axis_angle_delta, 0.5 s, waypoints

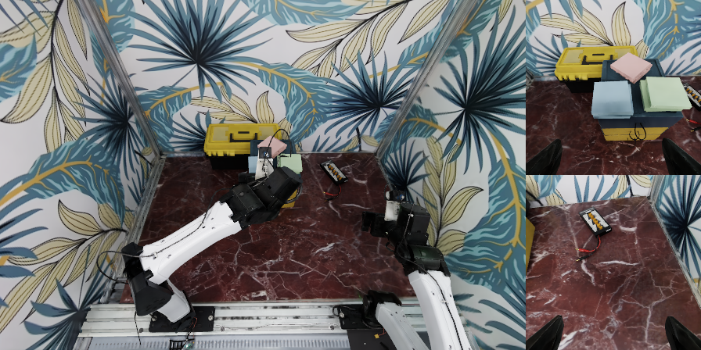R 259 -340 206, 77 -12 -62, -15 -99 0, 94. L 328 49 340, 89 4 -45, 3 -100 -3, 93. Camera -101 67 882, 62 -3 -78, -2 -100 2

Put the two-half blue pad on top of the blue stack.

right position: 0.0 0.0 0.0; gripper: 9.4
left position: 0.0 0.0 -0.1; rotation: 0.06 1.00 0.01 0.5; gripper: 9.4
